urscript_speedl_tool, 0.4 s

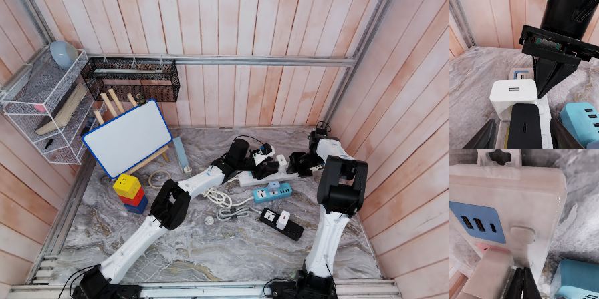R 288 827 565, -37 91 19, 14 26 -96, 0. L 210 798 578, 94 29 17, 18 1 -98, 57. Camera 872, 1 77 64, 100 -1 0

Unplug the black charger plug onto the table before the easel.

speedl(in_tool([0.019, 0.025, 0.028, -0.10, 0.04, 0.04]), a=5) # right
rq_move(254) # right
speedl(in_tool([0.002, -0.002, -0.001, 0.00, 0.01, -0.01]), a=5) # left
rq_move(206) # left
